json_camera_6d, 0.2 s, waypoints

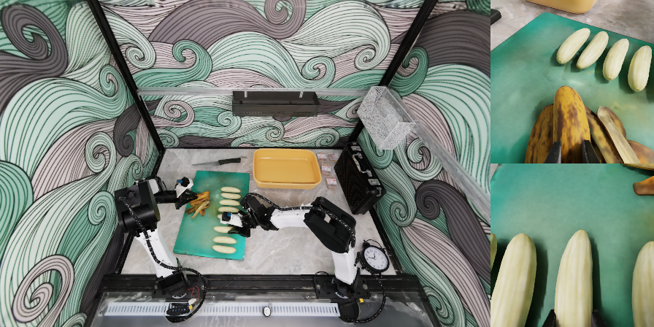R -66 292 887, -75 45 49, -1 -75 66, 24. L -242 156 953, 81 7 58, 38 68 -62, 15. Camera 892, 0 -65 -76
{"right": {"position": [-0.066, 0.292, 0.887], "rotation": [-0.664, -0.488, -0.566, -0.014, -0.750, 0.662], "gripper": 0.024}, "left": {"position": [-0.242, 0.156, 0.953], "rotation": [0.437, -0.728, -0.528, 0.381, 0.681, -0.625], "gripper": 0.015}}

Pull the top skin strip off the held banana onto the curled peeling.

{"right": {"position": [-0.064, 0.285, 0.887], "rotation": [-0.666, -0.491, -0.562, 0.001, -0.754, 0.657], "gripper": 0.021}, "left": {"position": [-0.250, 0.158, 0.965], "rotation": [0.468, -0.709, -0.527, 0.387, 0.701, -0.599], "gripper": 0.013}}
